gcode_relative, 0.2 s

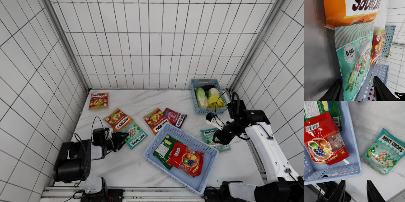R 226 -263 192, 15 23 -96, 66 -75 -7, 36. L 308 218 30, 58 -66 -48, 33 -35 88, 47. Camera -126 55 890, 65 0 -76, 0 -100 0

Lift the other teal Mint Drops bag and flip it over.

T1 G91 G1 X0.0 Y0.0 Z0.0 A0.0 B0.0 C0.0 S35.9
T2 G91 G1 X3.2 Y-3.6 Z-0.2 A0.0 B0.0 C0.0 S46.3
